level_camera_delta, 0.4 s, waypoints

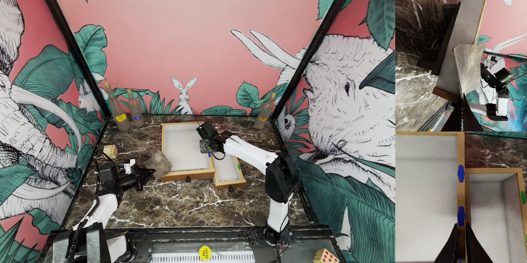R 89 742 519, -6 85 52, 99 0 12, 12. L -172 730 366, 75 29 59, 14 -95 29, 0. Camera 869, 4 77 64, 100 -5 0

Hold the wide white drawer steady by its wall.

R500500500500500500493 L504495479500501499500
